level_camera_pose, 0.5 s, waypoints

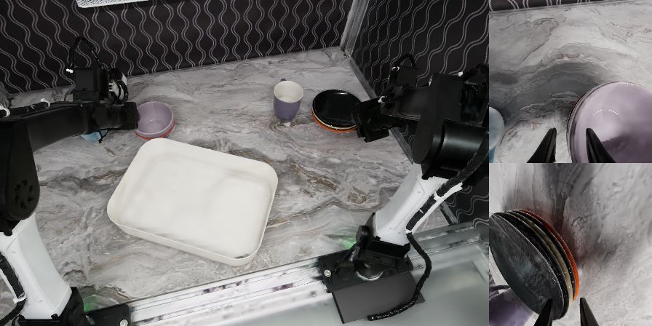R 308 672 570, -21 83 52, 28 56 -78, 25. L -306 641 571, 9 75 65, 99 -11 -2, 32. Camera 723, 0 84 55, 100 0 0
R577668393479583552528556422025 L423660393509575565599489498032

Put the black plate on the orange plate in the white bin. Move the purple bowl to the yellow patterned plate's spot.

R577668393479583552528556422000 L423660393509575565599489498000
